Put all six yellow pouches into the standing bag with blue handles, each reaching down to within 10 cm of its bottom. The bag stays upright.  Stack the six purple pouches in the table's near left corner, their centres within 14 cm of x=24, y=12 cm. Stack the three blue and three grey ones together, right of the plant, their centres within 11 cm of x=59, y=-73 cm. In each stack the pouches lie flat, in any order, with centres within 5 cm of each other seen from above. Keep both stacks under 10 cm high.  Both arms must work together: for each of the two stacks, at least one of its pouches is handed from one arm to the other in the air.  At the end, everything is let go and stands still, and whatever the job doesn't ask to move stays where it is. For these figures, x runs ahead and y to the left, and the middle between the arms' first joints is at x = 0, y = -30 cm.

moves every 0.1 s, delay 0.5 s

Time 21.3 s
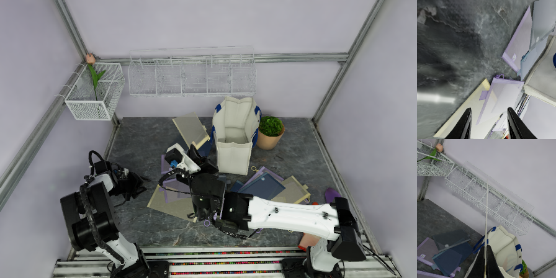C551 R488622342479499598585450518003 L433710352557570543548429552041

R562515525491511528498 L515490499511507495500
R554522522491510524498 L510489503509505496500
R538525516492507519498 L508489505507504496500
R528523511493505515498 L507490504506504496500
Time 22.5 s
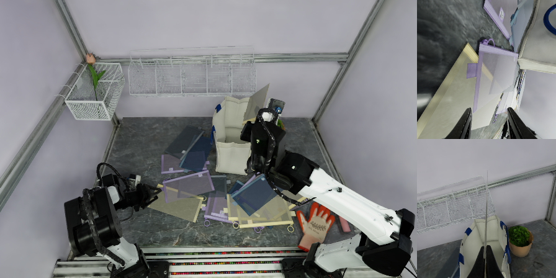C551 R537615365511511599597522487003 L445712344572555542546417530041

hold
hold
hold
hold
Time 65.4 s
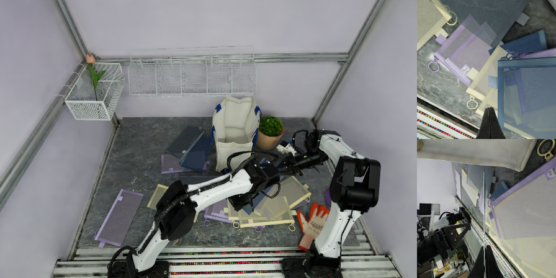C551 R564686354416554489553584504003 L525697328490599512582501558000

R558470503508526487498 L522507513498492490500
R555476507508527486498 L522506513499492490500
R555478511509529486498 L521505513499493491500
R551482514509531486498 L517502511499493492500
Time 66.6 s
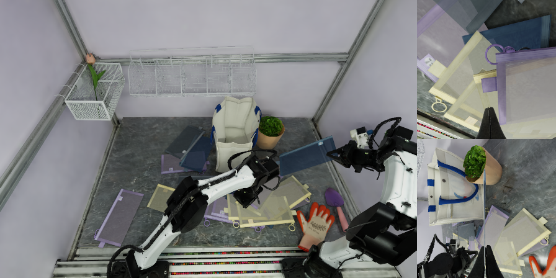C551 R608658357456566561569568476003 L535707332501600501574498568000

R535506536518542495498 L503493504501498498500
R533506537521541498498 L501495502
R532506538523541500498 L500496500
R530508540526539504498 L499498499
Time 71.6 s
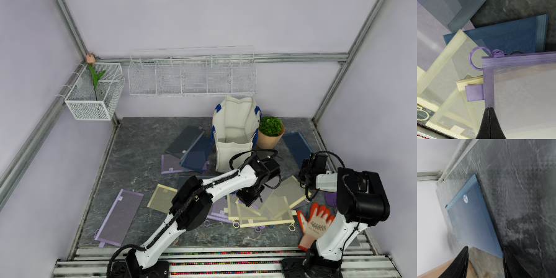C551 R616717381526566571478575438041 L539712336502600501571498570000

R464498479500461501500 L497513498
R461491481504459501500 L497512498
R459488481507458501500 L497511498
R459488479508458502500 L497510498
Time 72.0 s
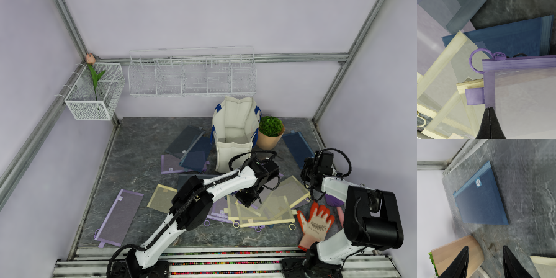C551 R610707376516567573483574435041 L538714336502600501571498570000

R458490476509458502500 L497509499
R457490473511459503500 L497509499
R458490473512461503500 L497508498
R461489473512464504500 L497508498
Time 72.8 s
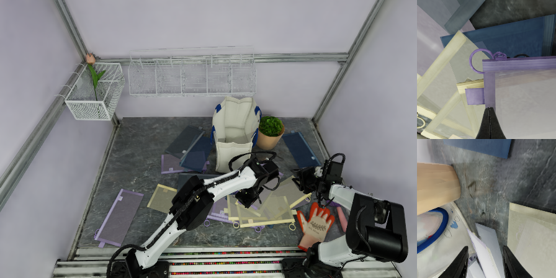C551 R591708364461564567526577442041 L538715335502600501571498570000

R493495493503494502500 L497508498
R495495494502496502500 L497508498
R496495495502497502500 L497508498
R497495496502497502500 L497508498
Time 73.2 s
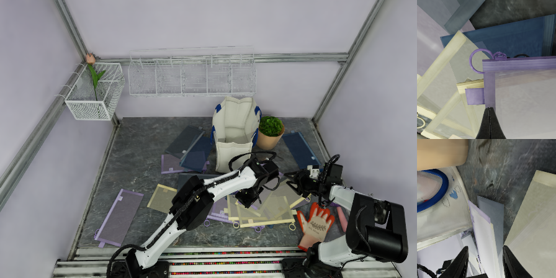C551 R583706359443557560537582457041 L538715335502600501571498570000

R498496496 L497508498
R499496498 L497508498
R499496499 L497508498
R499497499 L497508498
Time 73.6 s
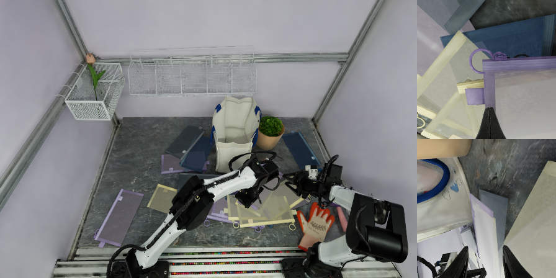C551 R581706357440556558538583460041 L538715335502600501571498570000

L497508498
L497508498
L497508498
L497508498
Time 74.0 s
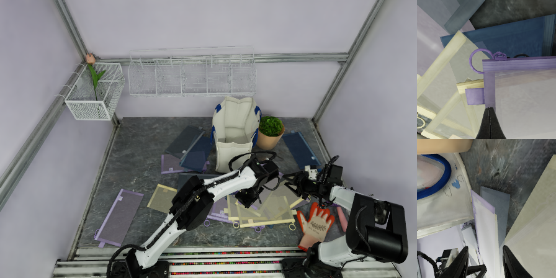C551 R581705357438554557538584462041 L538715335502600501571498570000

L497509499
L497510499
L497511499
L497512499
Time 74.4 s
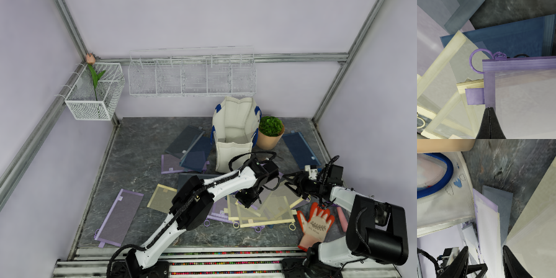C551 R580705356438553557538585462041 L538715336502600501571498570000

L497512499
L497512499
L496511499
L496511499
L496511498
L496511498
L496511498
L496511499
L498501499
L500490500
L501478500
L500466499
L497469498
L496475496
L494485495
L496488496
L498488497
L499488498
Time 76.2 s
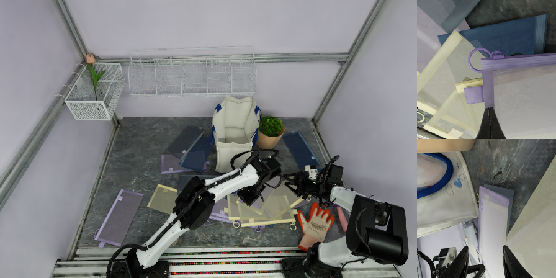C551 R580705356438553557538585462041 L540712337501600500571499570000

L500488499
L502489500
L502490500
L501493499
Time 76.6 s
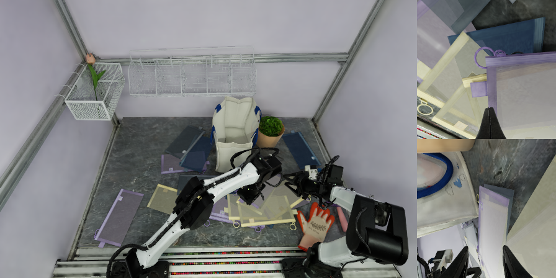C551 R580705356438553557538585462041 L538710336499600499571501570000

L500496499
L500496500
L500496500
L500496500
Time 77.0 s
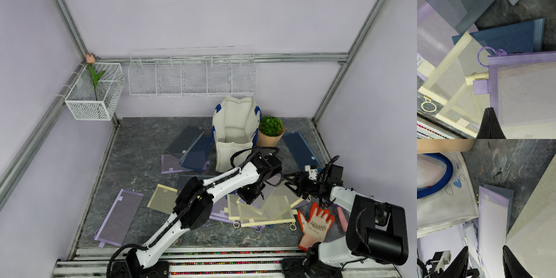C551 R580705356438554557538584462041 L538708336499600499571502570000

L500496500
L500497500
L500498500
hold
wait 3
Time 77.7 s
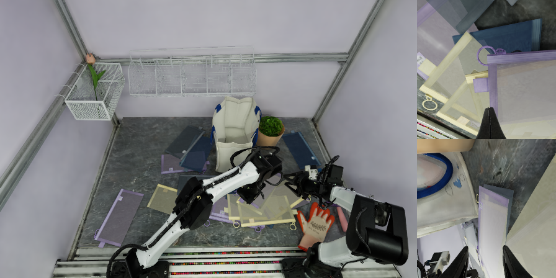C551 R580705356438554557538584462041 L538707336499600499571501570000

L501508502500499501500
L501515503499499502500
L501517503
L501520502498500503500
L500521502498500503500
L500521501498500504500
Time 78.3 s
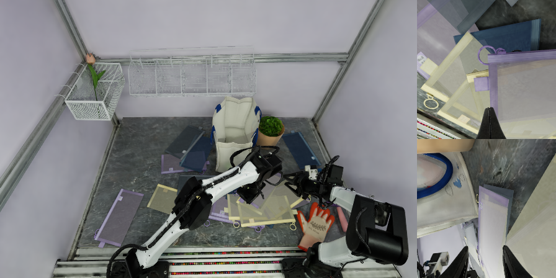C551 R580705356438554557538584462041 L538707336500600499571501570000

L500520501498499504500
L499520501498499504500
L499518501498500503500
L499517501498500503500
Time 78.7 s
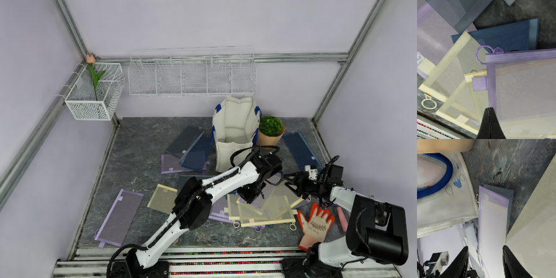C551 R580705356438554557538584462041 L538707336500600500571500570000

L499516501498500503500
L500512501
L500510502
L499508502500499501500
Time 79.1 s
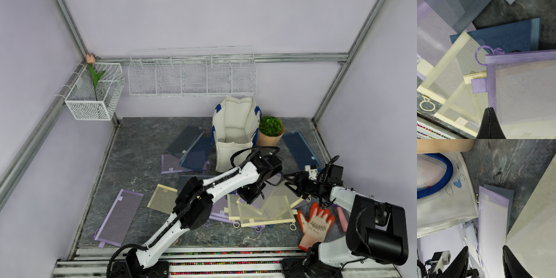C551 R580705356438554557538584462041 L539708336500600499571501570000

L499511501
L497516500
L497515500
L497512500
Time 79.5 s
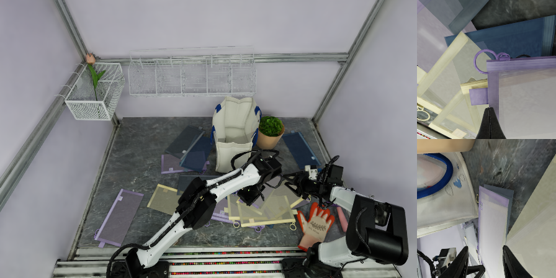C551 R580705356438554557538584462041 L538713336496600497571504570000

L499507502
L498507501
L498507501
L498507501
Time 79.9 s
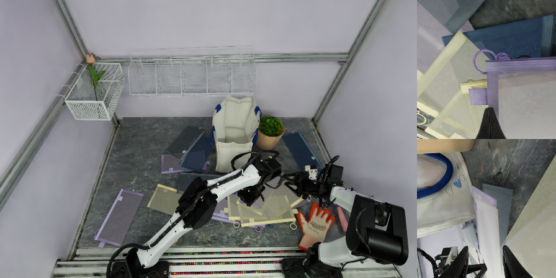C551 R580705356438554557538584462041 L539715336496600497571505570000

L498506501
L498505501
L498505501
L498505501
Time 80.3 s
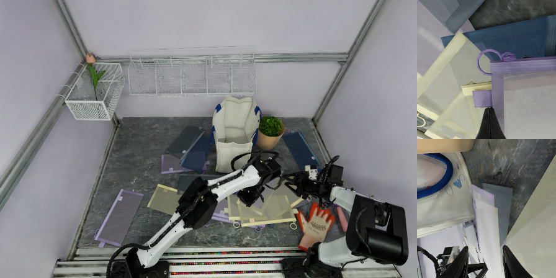C551 R580705356438554557538584462041 L539716336496600497571505570000

L497505501
R502502504500496500500 L497505501
R504503508500492500500 L497505501
R506503511500488500500 L497504501
R505500512501485500500 L497504500
R502499509501484501500 L497504500
R500501506501483502500 L497504500
R500502503500483502500 L497504500
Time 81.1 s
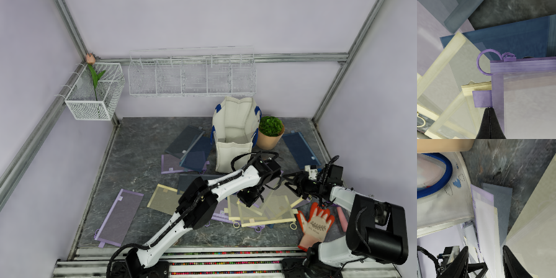C551 R581706357438554556539584462041 L539716336496600497571505570000

R500502503500483503500 L497504501
R500500503500483503500 L497504501
R500500503500483504500 L497504500
R499500501499483504500 L497504501
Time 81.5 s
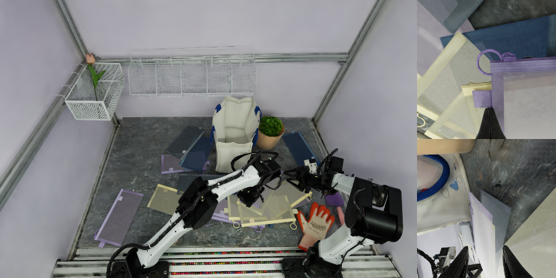C551 R584707362433555549544583467041 L539716336496600497571505570000

R499500501499484504500 L497504501
R499500499498484505500 L497504500
R499499499497484505500 L497504500
R498498496497489505500 L497504501
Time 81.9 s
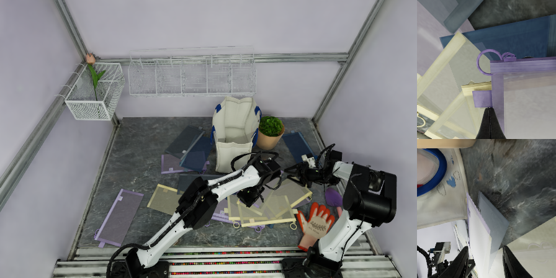C551 R586709367427556539550583474041 L539717336496600497571505570000

R496497491497493505500 L497504500
R494496488496497505500 L497504500
R496496492496498504500 L497504501
R497496494497499504500 L497504501
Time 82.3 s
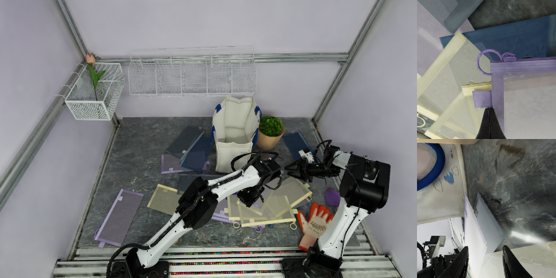C551 R588710371422556528554583484041 L539717336496600497571505570000

R497496495497499504500 L497504500
R498497497497500503500 L497504501
R498498498498500503500 L497504501
R499498499 L497504500
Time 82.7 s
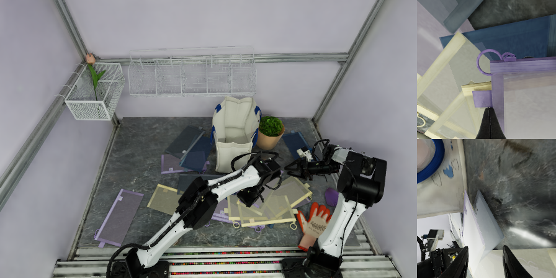C551 R588711371420555522554583488041 L539717336497600497571505570000

L497504501
L497504500
L497504500
L497504500
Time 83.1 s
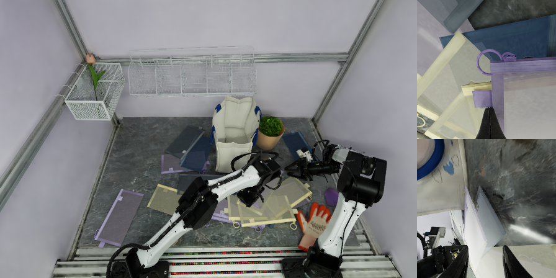C551 R587710369419555520553584486041 L539717336497600497571505570000

L497504500
R499502503 L497504500
R498503506500498500500 L497504500
R496503506 L497504500
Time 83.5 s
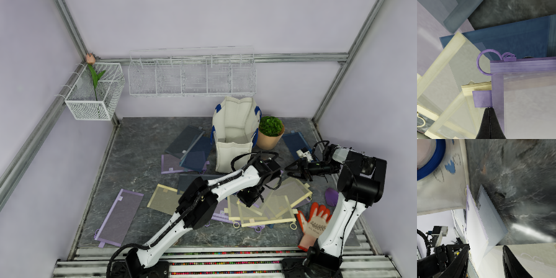C551 R587710369418553519551585486041 L539717336497600497571504570000

R493503505 L497504500
R483502502 L497504500
R475501504 L497504500
R471502505 L497504500
R473499506 L497504500
R484495506502501499496 L497504500
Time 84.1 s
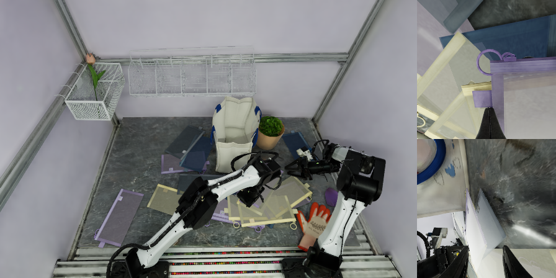C551 R588710371418553520551585486041 L539717336497600497571504570000

R493492506503502498500 L497504500
R498489505504502498500 L497504500
R499489503504501499500 L497504500
R499489502503501499500 L497504500
